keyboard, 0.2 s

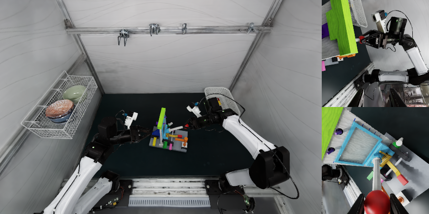R 142 655 408, -75 64 13, 62 64 46, 31. L -63 555 311, 93 21 29, 29 -92 -27, 36. Camera 862, -1 76 65, 100 1 0

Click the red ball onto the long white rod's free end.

R> d1 r1 x2
